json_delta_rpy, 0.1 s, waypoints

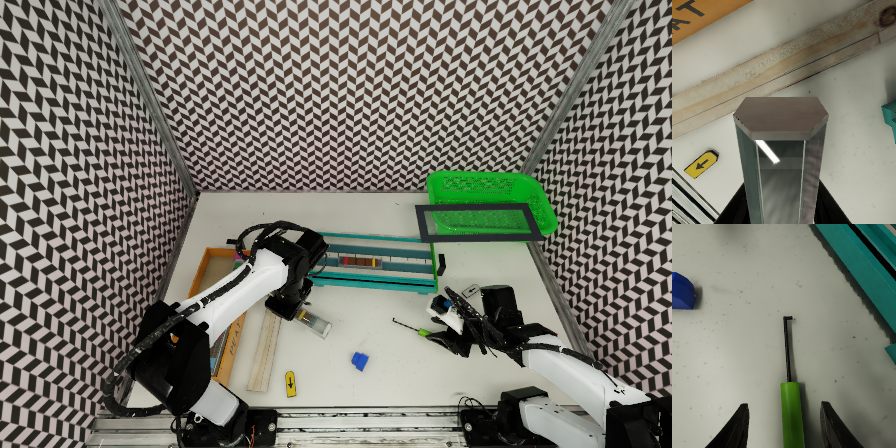R 205 -170 66, 34 65 -68, 89 -46 0, 44. L 233 186 128, 8 11 -99, 87 -49 1, 37. Camera -129 80 883, 63 -1 -77, -1 -100 1

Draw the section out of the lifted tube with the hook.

{"right": {"position": {"x": 0.3, "y": -0.6, "z": -1.1}, "rotation": {"roll": 0.9, "pitch": -1.4, "yaw": 3.1}, "grip": 0.46}, "left": {"position": {"x": 0.1, "y": -0.2, "z": 0.3}, "rotation": {"roll": 0.1, "pitch": 0.1, "yaw": -0.2}, "grip": 0.27}}
